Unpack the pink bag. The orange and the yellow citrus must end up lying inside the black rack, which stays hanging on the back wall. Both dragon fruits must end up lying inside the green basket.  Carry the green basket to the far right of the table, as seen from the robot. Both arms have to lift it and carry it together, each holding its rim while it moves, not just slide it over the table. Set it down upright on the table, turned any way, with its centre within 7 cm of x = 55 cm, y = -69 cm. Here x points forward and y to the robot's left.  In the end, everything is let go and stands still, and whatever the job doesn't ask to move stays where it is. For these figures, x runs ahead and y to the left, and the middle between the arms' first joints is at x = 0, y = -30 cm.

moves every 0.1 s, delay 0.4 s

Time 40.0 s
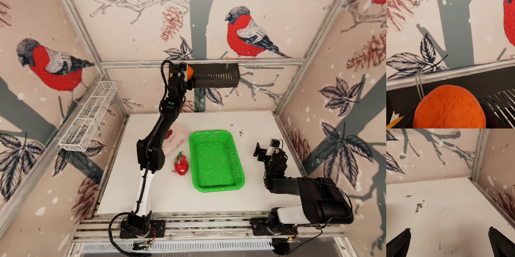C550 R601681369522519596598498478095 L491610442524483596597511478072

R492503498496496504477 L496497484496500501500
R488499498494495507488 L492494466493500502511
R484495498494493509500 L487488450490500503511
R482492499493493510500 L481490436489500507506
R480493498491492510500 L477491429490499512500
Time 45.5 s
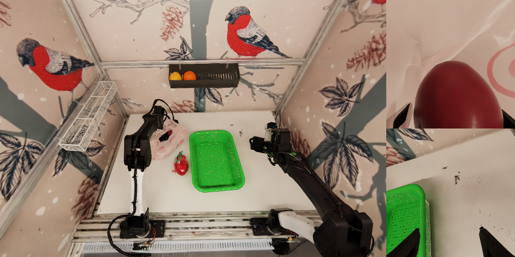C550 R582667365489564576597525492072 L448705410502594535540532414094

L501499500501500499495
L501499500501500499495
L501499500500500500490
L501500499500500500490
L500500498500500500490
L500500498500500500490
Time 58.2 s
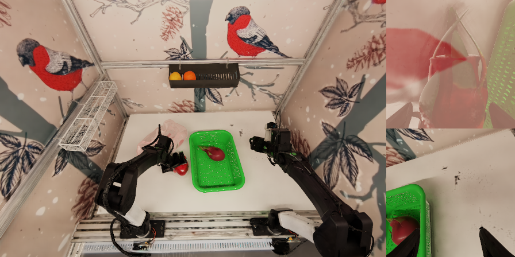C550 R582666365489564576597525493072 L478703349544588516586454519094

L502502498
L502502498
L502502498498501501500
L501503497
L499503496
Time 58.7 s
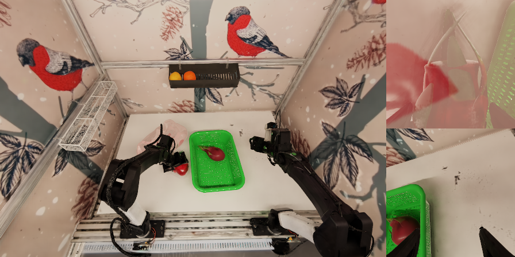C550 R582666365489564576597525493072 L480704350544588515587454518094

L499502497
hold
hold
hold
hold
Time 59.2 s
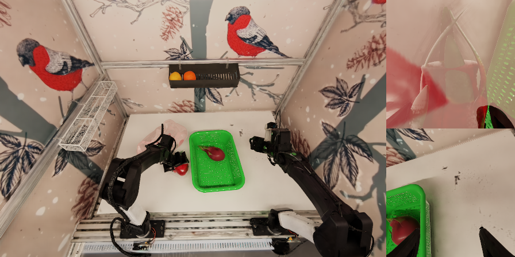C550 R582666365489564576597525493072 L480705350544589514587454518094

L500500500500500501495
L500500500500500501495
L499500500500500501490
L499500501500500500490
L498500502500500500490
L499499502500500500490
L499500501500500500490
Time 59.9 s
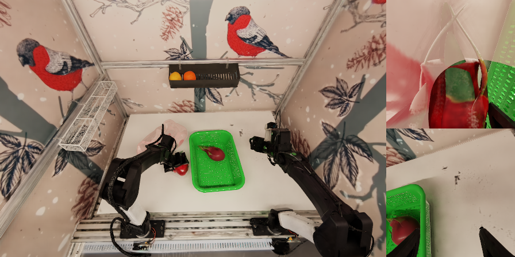C550 R582666365489564576597525493072 L481705350544589513587454518088

L499500500500500500490
L499500500500500500490
L500500500500500500490
L500500500500500500495
L498485499505500499495
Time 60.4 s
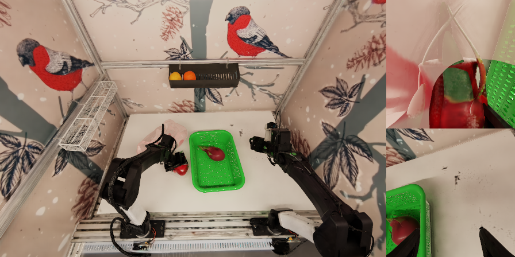C550 R582666365489564576597525493072 L481705350544589513587455518075

L495470498510501498495
L492446495518501496505
L489428493524501494500
L492421492527503493500
L498423492527506493500
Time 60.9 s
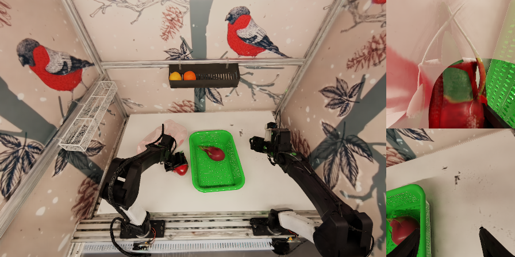C550 R582666365489564576597525493072 L481704350544589513587454517074

L523439487519517495500
L545450483514526497500
L567465483508535499500
L577480480504538501500
L577494480501537503500
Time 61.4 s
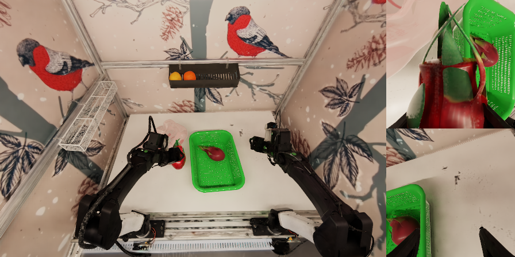C550 R582666365489564576597525493072 L478676348550578538584446498074

L576500480500536503500
L571505482499533503500
L567510485498530502500
L554526488495523504500
L543539491493517505500
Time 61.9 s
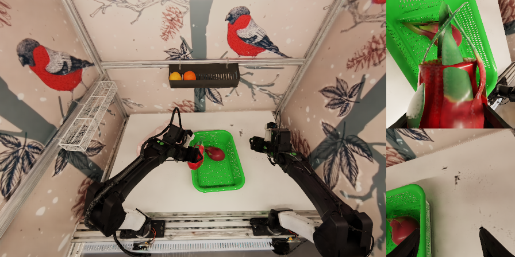C550 R582666365489564576597525493072 L504668342560578518577450460074

L530546495491511506500
L523546498491508506500
L517536499492505504500
L514528499494504502500
L511520498495503500500
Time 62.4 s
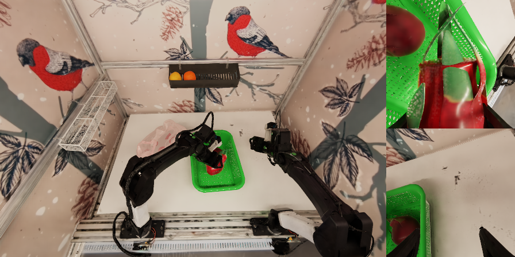C550 R582666365489564576597525493072 L528681338554584492565453440074

L510516498495502500500
L510513502497500499500
L511510505499498499500
L509504504
L509499503
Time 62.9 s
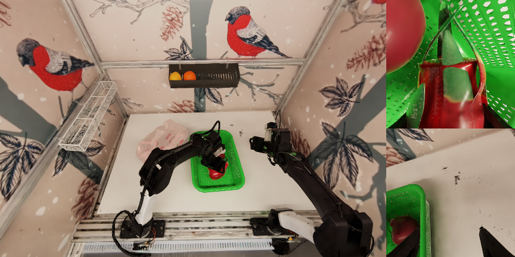C550 R582666365489564576597525493072 L531698339544588482567454442074

L508496502
L507496501
L506497501
L506497500
L505497500
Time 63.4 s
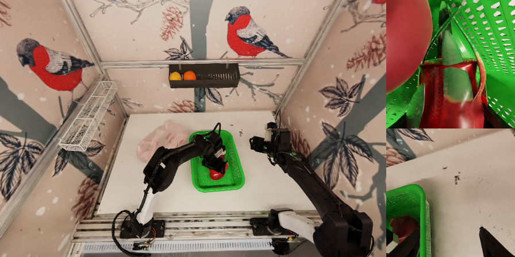C550 R582666365489564576597525493072 L533702340543588481568454443074

L504498500
L502498500
hold
hold
hold
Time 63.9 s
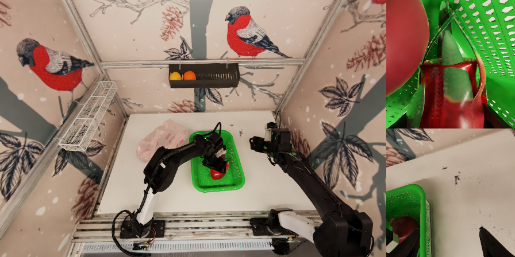C550 R582666365489564576597525493072 L534702340544588482568454443074

L501499499500501499521
L501499499500501499521
R500500500 L500499499500501500513
R500499500
R500500500 L495484500502499498500
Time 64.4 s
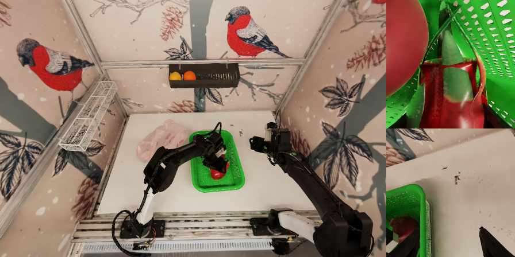C550 R582666365489564576597525493072 L534701340545588482568454444078

L489470500504498496500
L481445503512498492500
L476423504519498488500
L473424498531503489478
L472438492540508493478
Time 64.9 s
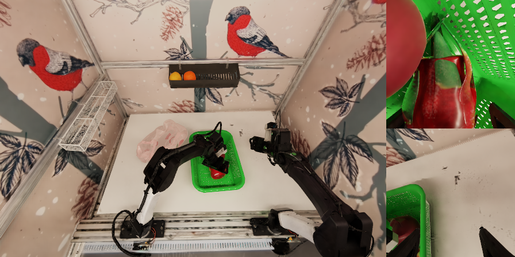C550 R582666365489564576597525493072 L534700340546587482568453443094

L473469482544512500488
L478489478546515504500
L482500478547516506500
L483501482549515506500
R491503501499497500500 L485497484551515504500
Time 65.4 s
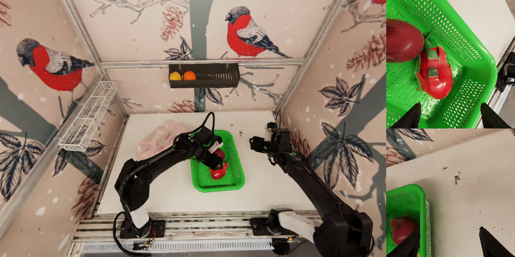C550 R582666365489564576597525493072 L527676338557582501561459432073

R482505502498495500500 L485494484551514502500
R469510503496491500500 L485493484551514500500
R463511504495489500500 L485491483551513499500
R464509505496490500500 L487490484548511497500
R467504506497492500500 L488488485545508495500
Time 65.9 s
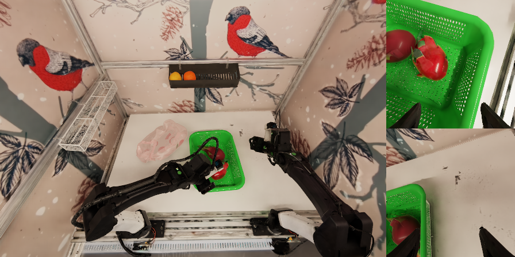C550 R581667365488564576597525494072 L518678318556578528537507407073

R473501506499493500500 L490489491535505494500
R478499506499494500500 L490491494527502494500
R488498505 L494489503518498494500
R494496504 L496489509512495495500
R498495503 L498489511508494495500
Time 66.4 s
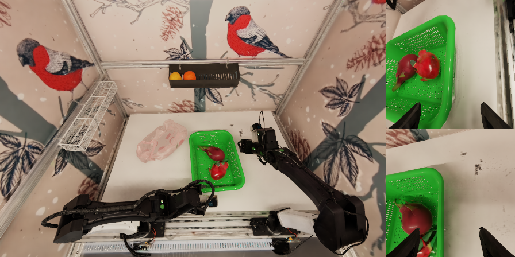C550 R566673365478570568597524507072 L512682302566559546510554416073

R498495503 L498491511506494495500
R499495503 L498493509504495496500
R498495503 L497494508504495496500
R499496503 L497495506503496497500
R499499502 L498496505502497498500
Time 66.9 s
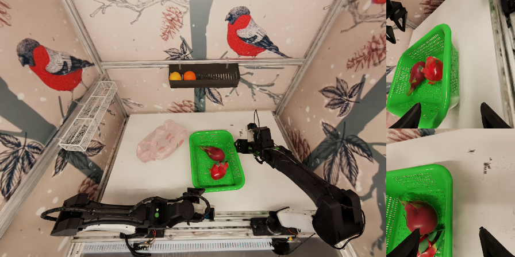C550 R563674366476571566597524510072 L511681300570550551507566425073

L500497502
hold
hold
hold
hold
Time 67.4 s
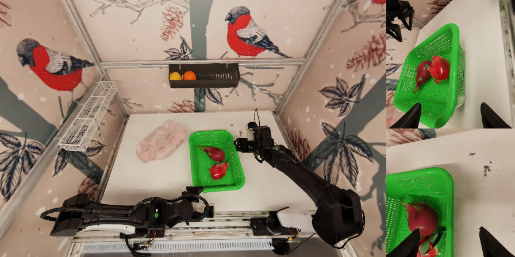C550 R562672367476570567597524510072 L510679302569546556512569428073

hold
R497507504498500499500 L504507503499500504500
R494515509495499498500 L507512507499499508500
R490526516491498497500 L513518514499498512500
R489533521489497496500 L519517519498497514500
R489535521489498497500 L521514520498496512500
R490534518490498497500 L521510519498496509500
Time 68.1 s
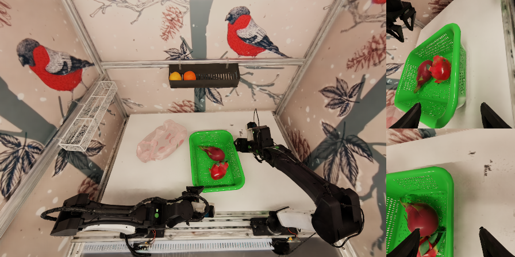C550 R562673368476571566597524510072 L510680302568547556512569429073

R492529513492498497500 L517510515498497507500
R493524512493498498500 L514510514498497506500
R495518510495499498500 L512506513498497503500
R496514508497500498500 L511502512498497501500
R498509503 L508499508
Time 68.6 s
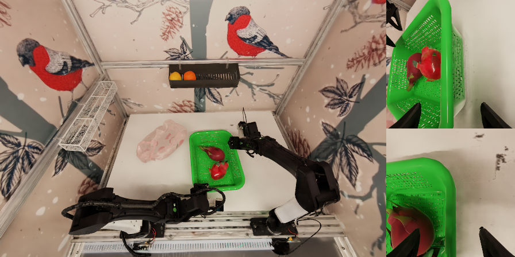C550 R558686376478580555597521509072 L516689308555559559503569428073

R500505500 L507497505
R502502500 L505496503
R502501500 L505496502
R502502500 L505496502
R502501501 L505496502
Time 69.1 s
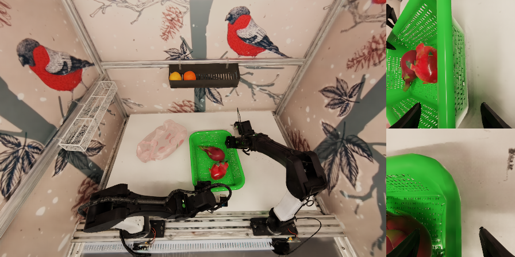C550 R555693380478584550598520508072 L519694313548563561501569427073

R502501501 L504498502
R501501500
R501502500
R501502499
R501502499
hold
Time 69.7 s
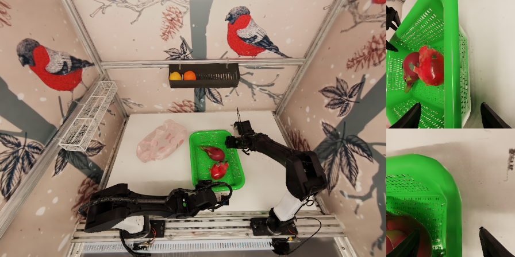C550 R555693380479584550598520508072 L520692314549563561503568427073

hold
R500501499499500500460 L499500500500499501460
R500501499499500500460 L499500500500499501460
R500501499499500500460 L499500500500500501460
R500501499500500500467 L498501500501500501467
R500500499500499500477 L498501500501500501476
